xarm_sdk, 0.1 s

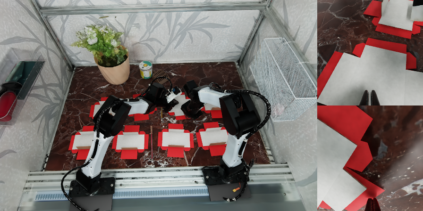R 319 -180 22, 5 16 -99, -82 -55 -13, 0. L 413 -130 33, 26 -80 -54, -95 -31 0, 2. Camera -154 3 903, 54 -3 -84, -8 -100 -2
right.set_servo_cartesian([319.4, -180.0, 21.7, -172.4, 6.0, -55.2])
right.set_gripper_position(0)
left.set_servo_cartesian([412.6, -129.9, 33.0, -179.5, -57.3, -72.6])
left.set_gripper_position(18)

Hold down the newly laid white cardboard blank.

right.set_servo_cartesian([322.5, -180.2, 17.5, -172.5, 6.7, -56.7])
left.set_servo_cartesian([401.6, -117.6, -8.8, -183.6, -52.7, -68.6])
left.set_gripper_position(21)
